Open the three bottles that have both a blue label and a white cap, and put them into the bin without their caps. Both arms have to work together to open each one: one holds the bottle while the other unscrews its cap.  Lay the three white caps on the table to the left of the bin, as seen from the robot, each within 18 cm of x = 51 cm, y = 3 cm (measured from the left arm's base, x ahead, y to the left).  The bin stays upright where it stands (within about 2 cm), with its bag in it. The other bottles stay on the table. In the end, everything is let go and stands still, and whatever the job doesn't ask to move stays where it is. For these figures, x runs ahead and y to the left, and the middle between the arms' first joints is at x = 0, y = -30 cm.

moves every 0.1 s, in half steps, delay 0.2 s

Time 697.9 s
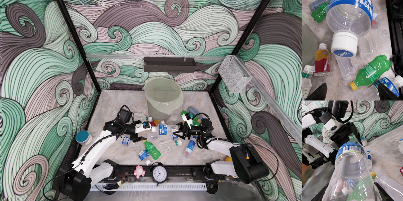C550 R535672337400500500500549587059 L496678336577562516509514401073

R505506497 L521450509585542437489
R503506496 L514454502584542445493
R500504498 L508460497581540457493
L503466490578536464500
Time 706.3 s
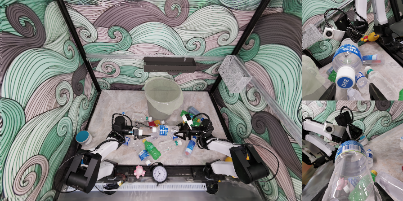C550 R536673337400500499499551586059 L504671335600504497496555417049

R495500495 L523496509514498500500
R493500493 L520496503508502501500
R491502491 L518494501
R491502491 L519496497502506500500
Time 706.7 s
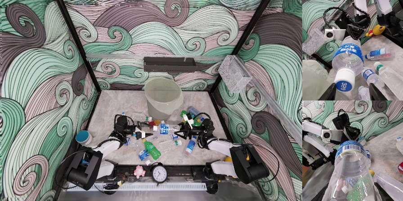C550 R538673338400500502502551586059 L506672337600505503499567426049

R491502491 L519496497
R491502491 L517496496
R491502491 L517496494502506500460
R491502491 L517496494500506502460
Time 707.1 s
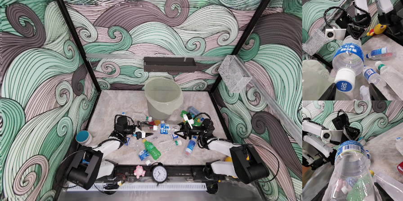C550 R538673338400500502502551586059 L506672338600505503499568427049

R491496495 L517502492498508502470
R489496494 L516504490495508503490
R489496492 L516502490498508502495
R487496490 L516500490498508502500
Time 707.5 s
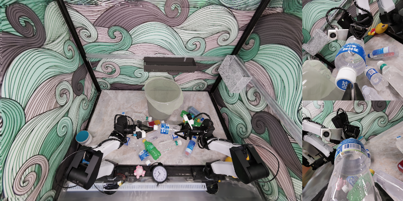C550 R538674338400501502502552585059 L506671338600504504500569428003

R487496490 L516500490498508502500
R487496490 L516500490498508502500
R487496490 L516500490480506501500
R487496490 L516500490464506501500
R487496490 L514500490423504501500
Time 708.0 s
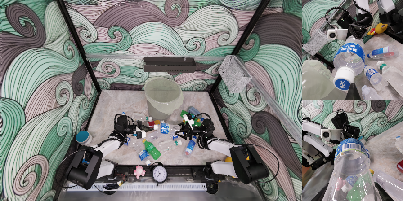C550 R538674338400501502502552585059 L506671338600504504500569427000

R487496490 L514500490389504501500
R487496490 L512500489359502500500
R487496490502494500490 L512500489342502500500
R488496488502494500490 L512498489330500501500
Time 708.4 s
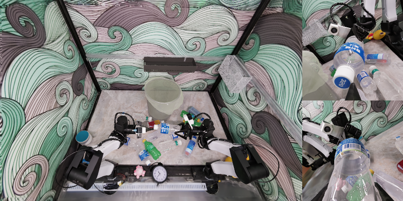C550 R538674338400501502502552585059 L506671338600505504502542409000

R488496488502494500490 L509498491326500500500
R488494488502494500490 L509498491324500500500
R488494488502494500490 L507496491324500500500
R488494488504494501490 L503496492324498500500
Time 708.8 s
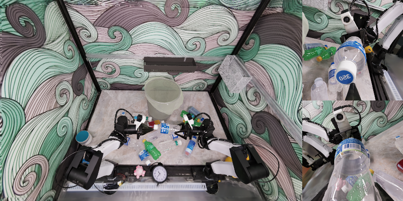C550 R538674338400501503503552585059 L506672338600505503505467406000

R488494488504494501490 L501496494324498500500
R487494490504494501490 L488494496332498501500
R487492490504494501490 L476494499338498500500
R489492490506494503490 L462494499363496501500
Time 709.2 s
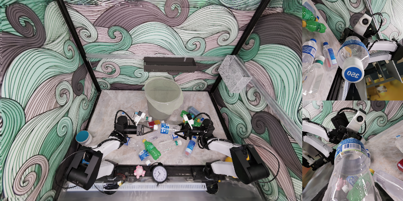C550 R538674338400501502503553585059 L506672337600505501505408460000

R495492495506496503490 L452492499383496500500
R500494502 L455492502417496501500
R501500504 L468494500443500500500
R501502504 L484496498466502499500
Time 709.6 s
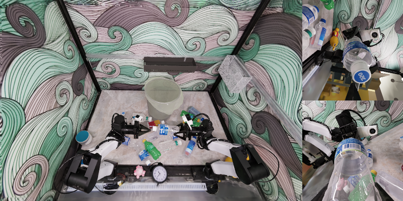C550 R536673336400500500500550586059 L501671337600505500505403524000

R501502504 L492494501482502499500
L494490503492500499500
L493492505
L493490507
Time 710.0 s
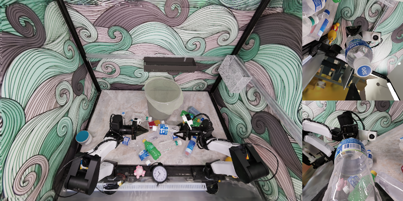C550 R536673337400500499499550586059 L499672336600505498505409541000

L495492507
L497492504
L500496502
hold
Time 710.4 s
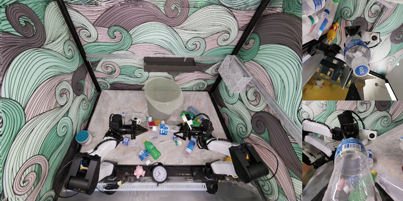C550 R536673337400500499499551586059 L498671336600505499505410543000

hold
hold
L500498502516500500514
L501498504534502501514
L503494505575506498527
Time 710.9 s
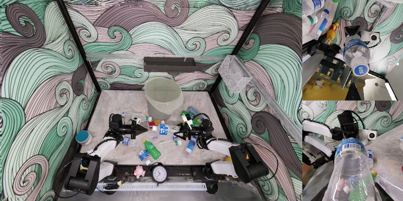C550 R536673337400500499499551586059 L498671336600505499505409542002

L503492506607510499516
L505494507635512499524
L507496507652514497516
L507502505660516498513
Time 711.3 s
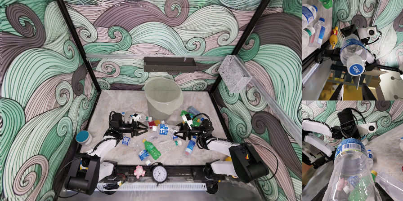C550 R536673337400500499499551586059 L498668338600505498505401509033

L510504503664518499505
L512506500670518497500
L515510496678520499500
L517516494684520497500
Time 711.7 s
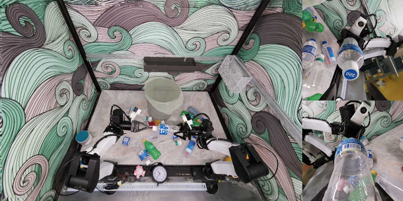C550 R536673337400500499499551586059 L499666340600506496503419442049

L521518493690520498500
L529520494680518499500
L537522497668516499500
L542522500627510500500
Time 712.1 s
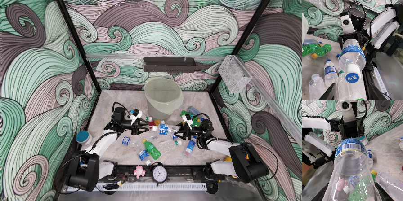C550 R536673337400500499499551586059 L500665339599509494496479402049

L544518504585506500500
L531516506548500501500
L517520506524498501500
L507520505512496502500
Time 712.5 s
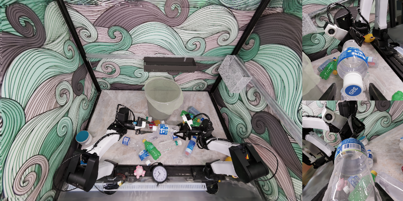C550 R536673337400500499499551586059 L506666338599511493489537408049

L504524501
L504524499
L504524499
L504520499
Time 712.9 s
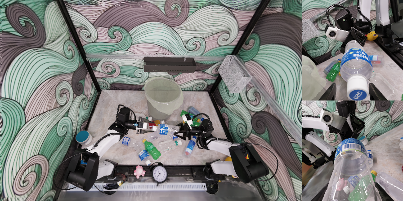C550 R536673337400500499499551586059 L507666339599511495490545411049

L502514498
L502506498
hold
hold
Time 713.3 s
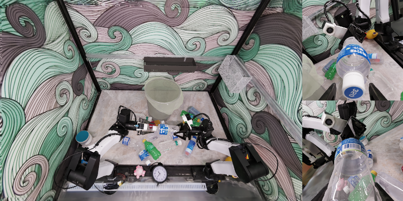C550 R536673337400500499499551586059 L508669339599513495490545411049

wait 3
L502500498
L503498496
L505498497
hold
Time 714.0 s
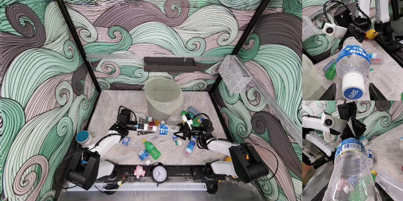C550 R536673337400500499499551586059 L508669339599513495490545411049

hold
hold
hold
L498498500498500502460
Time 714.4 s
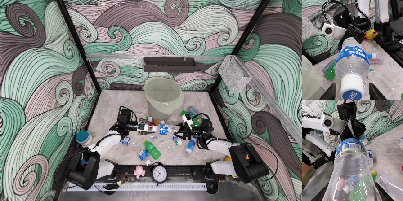C550 R536673337400500499499551586059 L509669338599513495489546412049

L498498500498500500460
L498498500498500500471
L500496500500500500473
L500496500500500500473
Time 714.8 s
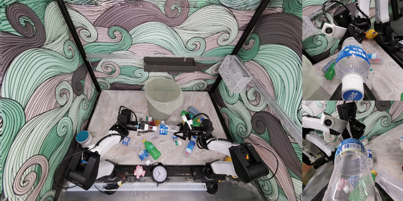C550 R536673337400500499499551586059 L509669338599513495490545411029

L500496500500500500473
L500496500484498502490
L500498500465496501490
L500496500427490504490
L500496500394488505490
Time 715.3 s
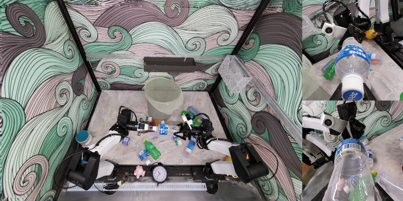C550 R536673337400500499499551586059 L508669338599513495490542410029

L500498500370484508490
L500498500357482508490
L500498500376486507490
L500496500398488506490
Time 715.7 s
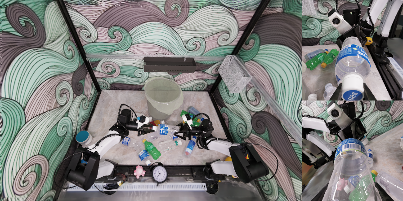C550 R536673337400500499499552586059 L509669338599513495495495400029

L500496500435492503490
L500496500464496501490
L500496500482498499490
L500496500494500499490
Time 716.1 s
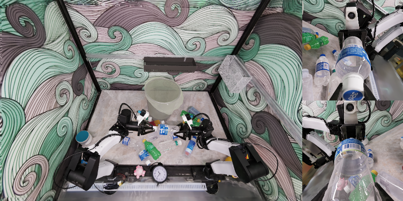C550 R536673337400500499499552586059 L508669338599513495502450414029

hold
hold
hold
hold
